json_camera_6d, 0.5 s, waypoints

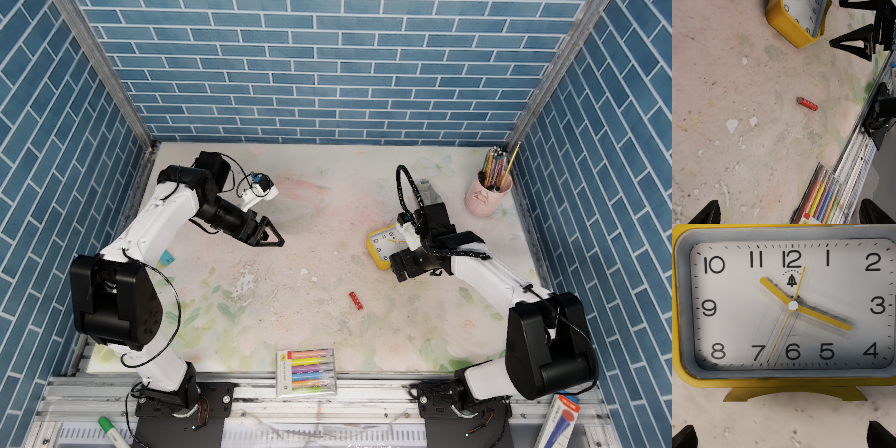R 189 94 939, -18 20 96, 91 -34 24, 92. L -147 33 832, 71 43 55, 56 13 -82, 77. Camera 909, 2 -52 -85
{"right": {"position": [0.189, 0.094, 0.939], "rotation": [-0.372, -0.921, 0.121, 0.912, -0.337, 0.235], "gripper": 0.092}, "left": {"position": [-0.147, 0.033, 0.832], "rotation": [0.426, -0.893, 0.148, 0.557, 0.129, -0.821], "gripper": 0.077}}

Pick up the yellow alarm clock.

{"right": {"position": [0.193, 0.110, 0.969], "rotation": [-0.375, -0.918, 0.130, 0.910, -0.338, 0.238], "gripper": 0.092}, "left": {"position": [-0.147, 0.033, 0.832], "rotation": [0.425, -0.893, 0.150, 0.559, 0.129, -0.819], "gripper": 0.077}}
